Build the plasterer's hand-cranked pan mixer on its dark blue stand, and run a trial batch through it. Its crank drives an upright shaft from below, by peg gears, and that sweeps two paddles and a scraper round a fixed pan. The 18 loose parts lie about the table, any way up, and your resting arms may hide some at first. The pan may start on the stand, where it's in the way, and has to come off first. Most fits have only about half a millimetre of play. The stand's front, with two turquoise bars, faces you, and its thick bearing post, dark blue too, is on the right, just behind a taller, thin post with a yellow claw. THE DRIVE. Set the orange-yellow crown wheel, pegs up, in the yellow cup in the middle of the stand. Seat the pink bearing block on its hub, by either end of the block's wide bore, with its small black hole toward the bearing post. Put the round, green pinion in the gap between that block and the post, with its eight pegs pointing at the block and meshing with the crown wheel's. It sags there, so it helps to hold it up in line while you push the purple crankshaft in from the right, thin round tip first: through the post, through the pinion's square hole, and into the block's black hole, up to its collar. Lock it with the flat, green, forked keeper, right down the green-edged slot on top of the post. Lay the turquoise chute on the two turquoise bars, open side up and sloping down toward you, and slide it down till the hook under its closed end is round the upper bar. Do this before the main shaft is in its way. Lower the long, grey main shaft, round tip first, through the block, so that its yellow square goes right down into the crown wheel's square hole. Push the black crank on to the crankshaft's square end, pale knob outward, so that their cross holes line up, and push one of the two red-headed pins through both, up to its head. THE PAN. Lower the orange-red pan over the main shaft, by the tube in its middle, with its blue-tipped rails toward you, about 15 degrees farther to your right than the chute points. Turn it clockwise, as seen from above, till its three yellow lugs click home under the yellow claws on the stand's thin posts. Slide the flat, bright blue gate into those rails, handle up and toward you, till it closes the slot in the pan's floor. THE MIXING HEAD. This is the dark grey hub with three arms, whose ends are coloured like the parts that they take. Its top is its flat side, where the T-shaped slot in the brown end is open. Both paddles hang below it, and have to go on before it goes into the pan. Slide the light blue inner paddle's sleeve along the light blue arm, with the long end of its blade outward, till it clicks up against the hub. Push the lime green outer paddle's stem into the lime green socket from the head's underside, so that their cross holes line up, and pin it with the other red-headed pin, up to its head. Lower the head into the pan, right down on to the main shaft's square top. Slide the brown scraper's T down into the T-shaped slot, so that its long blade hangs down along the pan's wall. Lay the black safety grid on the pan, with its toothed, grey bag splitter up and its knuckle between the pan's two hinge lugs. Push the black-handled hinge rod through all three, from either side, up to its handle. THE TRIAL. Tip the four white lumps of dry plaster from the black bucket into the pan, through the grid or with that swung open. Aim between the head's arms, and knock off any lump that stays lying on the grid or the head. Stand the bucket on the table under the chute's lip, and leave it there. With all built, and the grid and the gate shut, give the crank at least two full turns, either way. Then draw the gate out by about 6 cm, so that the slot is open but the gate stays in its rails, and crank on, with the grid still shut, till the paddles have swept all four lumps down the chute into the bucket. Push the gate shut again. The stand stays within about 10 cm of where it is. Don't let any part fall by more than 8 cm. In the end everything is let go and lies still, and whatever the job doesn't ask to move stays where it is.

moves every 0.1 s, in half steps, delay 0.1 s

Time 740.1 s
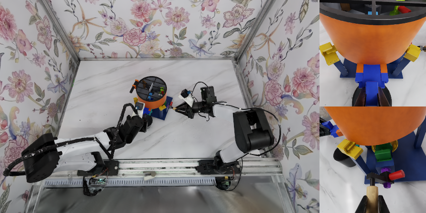C560 R526706365414547518533525591014 L483698356531547582594498466014

R502506502506504497490 L500508500
R502504502506504497490 L500508500
R503504504506504497490 L500508500
R503504504 L500508500
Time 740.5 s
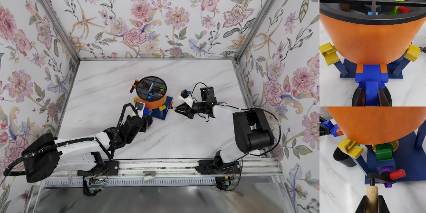C560 R526706365414547518533524591014 L483698356531547582594498465014

R503504504 L500506500
R502502502 L500508500
L500508500
L498508500
